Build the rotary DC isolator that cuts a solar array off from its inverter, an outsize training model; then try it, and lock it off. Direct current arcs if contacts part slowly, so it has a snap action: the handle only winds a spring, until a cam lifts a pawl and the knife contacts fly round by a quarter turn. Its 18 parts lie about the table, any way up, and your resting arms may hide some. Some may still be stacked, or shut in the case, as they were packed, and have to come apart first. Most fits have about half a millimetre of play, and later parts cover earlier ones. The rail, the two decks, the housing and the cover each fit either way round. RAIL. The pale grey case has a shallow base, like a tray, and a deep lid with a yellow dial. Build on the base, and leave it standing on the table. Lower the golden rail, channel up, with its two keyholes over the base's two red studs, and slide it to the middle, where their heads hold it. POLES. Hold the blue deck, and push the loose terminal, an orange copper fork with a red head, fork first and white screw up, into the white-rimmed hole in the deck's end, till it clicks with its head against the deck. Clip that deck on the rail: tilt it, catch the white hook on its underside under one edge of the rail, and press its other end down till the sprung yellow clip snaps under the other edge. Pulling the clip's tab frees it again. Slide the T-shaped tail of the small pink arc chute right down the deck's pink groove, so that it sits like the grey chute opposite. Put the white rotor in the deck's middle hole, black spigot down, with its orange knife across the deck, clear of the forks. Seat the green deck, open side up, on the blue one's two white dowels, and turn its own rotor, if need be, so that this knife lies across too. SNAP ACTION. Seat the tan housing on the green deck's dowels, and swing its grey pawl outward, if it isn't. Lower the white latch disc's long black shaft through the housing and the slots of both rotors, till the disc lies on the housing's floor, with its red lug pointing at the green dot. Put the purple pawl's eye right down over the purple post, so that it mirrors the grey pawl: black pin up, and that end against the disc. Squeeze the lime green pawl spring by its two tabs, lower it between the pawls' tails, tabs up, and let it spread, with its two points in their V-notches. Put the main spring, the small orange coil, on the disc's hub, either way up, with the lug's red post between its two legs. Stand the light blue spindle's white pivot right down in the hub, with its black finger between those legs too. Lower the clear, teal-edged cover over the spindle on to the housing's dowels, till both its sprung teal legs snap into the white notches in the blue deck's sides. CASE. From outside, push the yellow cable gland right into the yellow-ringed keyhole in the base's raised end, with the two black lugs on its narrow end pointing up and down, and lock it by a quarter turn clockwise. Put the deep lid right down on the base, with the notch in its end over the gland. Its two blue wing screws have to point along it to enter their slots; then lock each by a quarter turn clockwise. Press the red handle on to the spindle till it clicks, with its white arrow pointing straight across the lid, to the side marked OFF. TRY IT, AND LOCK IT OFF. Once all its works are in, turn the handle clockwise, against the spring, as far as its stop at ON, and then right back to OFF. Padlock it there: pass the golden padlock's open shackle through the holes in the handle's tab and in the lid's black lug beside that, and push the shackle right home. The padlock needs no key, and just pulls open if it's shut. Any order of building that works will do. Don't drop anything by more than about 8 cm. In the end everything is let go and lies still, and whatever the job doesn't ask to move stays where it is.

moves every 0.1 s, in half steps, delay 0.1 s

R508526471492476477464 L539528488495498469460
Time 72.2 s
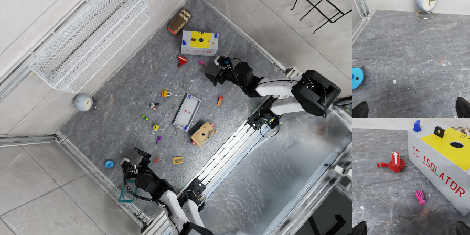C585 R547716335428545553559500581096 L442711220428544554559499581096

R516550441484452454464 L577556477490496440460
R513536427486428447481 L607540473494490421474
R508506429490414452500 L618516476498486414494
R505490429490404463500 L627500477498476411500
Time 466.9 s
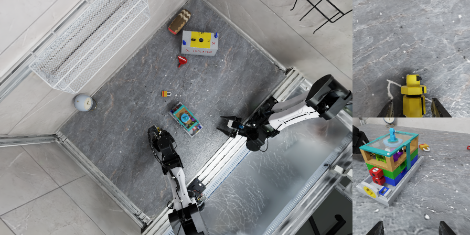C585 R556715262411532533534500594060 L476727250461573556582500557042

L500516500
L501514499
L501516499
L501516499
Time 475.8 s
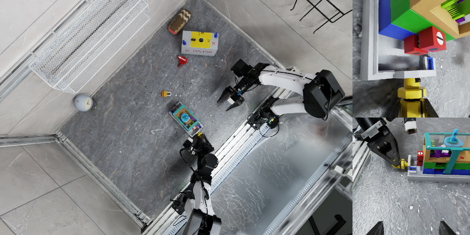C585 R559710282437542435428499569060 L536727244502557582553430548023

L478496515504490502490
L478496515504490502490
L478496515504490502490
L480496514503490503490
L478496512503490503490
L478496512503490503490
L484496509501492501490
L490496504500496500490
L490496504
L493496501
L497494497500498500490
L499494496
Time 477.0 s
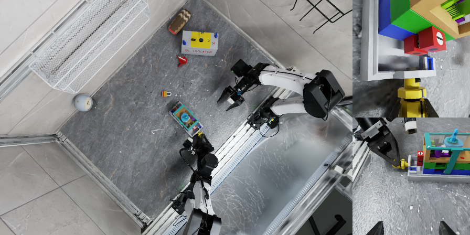C585 R559710282437542435428499569060 L536727244503557582553430548023

L502492493500500500490
L499492496
L493494498
L493494501
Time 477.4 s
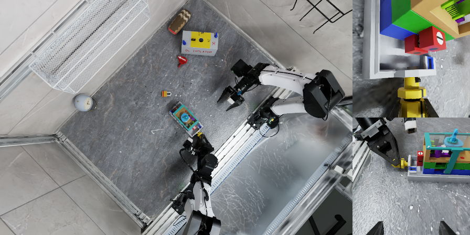C585 R559710282437542435428499569060 L535727244502558581553430548023

L496494501
L494494503
L494494503
L493494504
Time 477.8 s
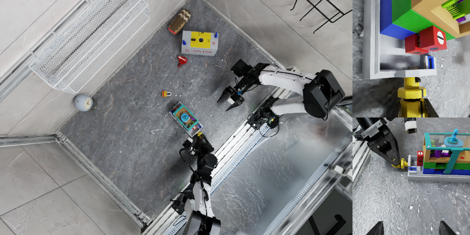C585 R559710282437542435428499569060 L535727244503558581554430548023

L491494505
L491494505
L491494505
L491492505503494500490
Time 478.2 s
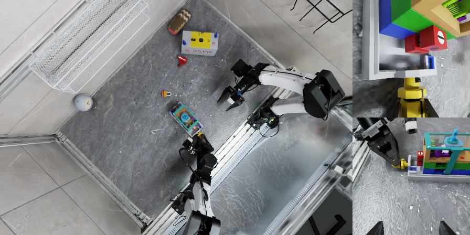C585 R559710282437542435428499569060 L536727244504559581554430548023

L491494505503494500490
L491494505503494500490
L493494504503494500490
L491494503
L493496501
L494498500
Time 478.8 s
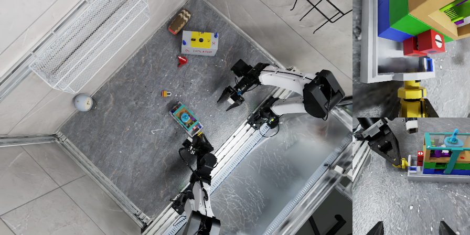C585 R559710282437542435428499569060 L535726245504558581553430548023

L494498500
L496498498
L496498498
L496498498
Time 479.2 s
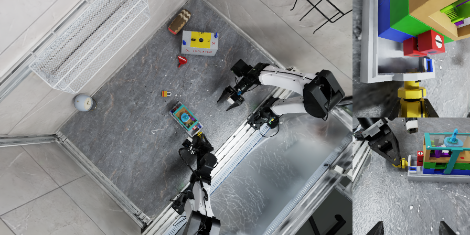C585 R559710282437542435428499569060 L535726245503558581553430548023

L496498498
L496500498
L496500498
L496500498
L496500498
L494500500
L494500503
L493500504
L491500505
L490500507
L488500508
L488500511501500501490
L488500511
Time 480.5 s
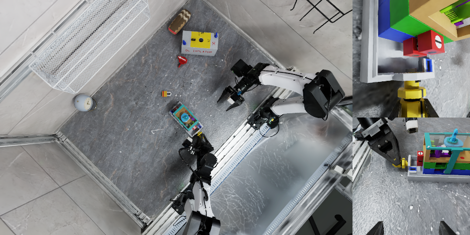C585 R559710282437542435428499569060 L535726245503558581552430548023

L487500512
L485500514
L490500515
L493498515
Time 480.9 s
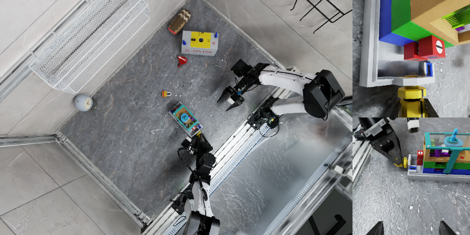C585 R559710282437542435428499569060 L534726245503558581552430548023

L493500515
L494500514
L495498513
L497498511
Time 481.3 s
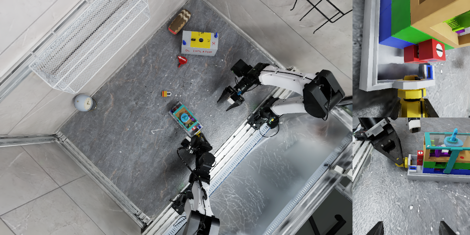C585 R559710282437542435428499569060 L533726246503558581552430548023

L497500511
L498498510
L500498508
L501498507
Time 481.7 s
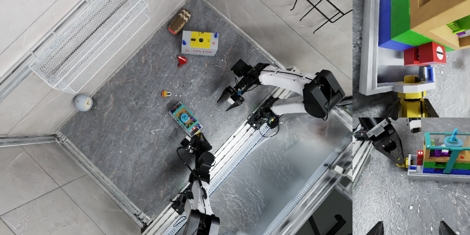C585 R559710282437542435428499569060 L533726246503558581553430548023

L500498506
L500498506
L501498507
L500498506
L501498507
L501498507
L501498507
L500498506
L496504501491500508490
L492510494483498519490
L492510494481498521490
L490512493478496526490
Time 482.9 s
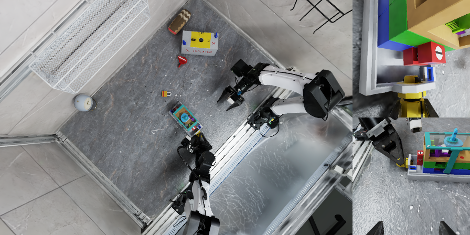C585 R559710282437542435428499569060 L533726246501560580555433549023

L489512491475496529490
L489512491471496533490
L489510491468498536490
L489510491468498536490
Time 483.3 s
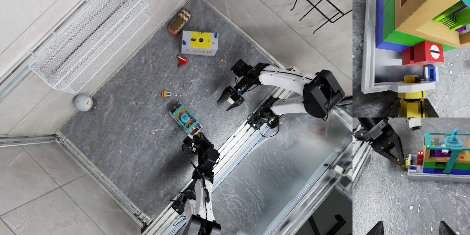C585 R559710282437542435428499569060 L533726246494567574562444556023

L489508491468498536490
L488508490469498537490
L488508490469498537490
L488506490471498536490
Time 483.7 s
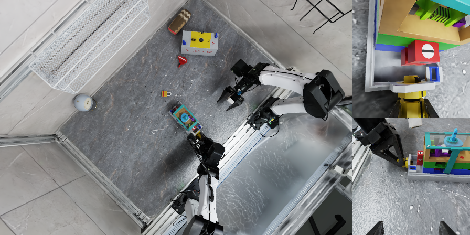C585 R559710282437542435428499569060 L533726246483575564569462562023

L488506490469500535490
L488506490469500535490
L488506490471500536490
L488504490471500536490
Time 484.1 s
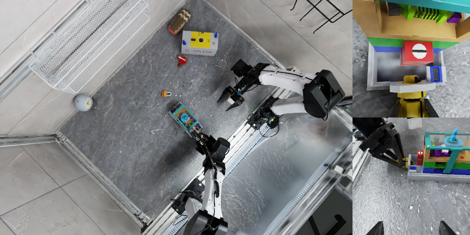C585 R559710282437542435428499569060 L533726246472580554573481566023

L488504490471500536490
L488504490471498536490
L488502490472498537490
L488502490472498537490
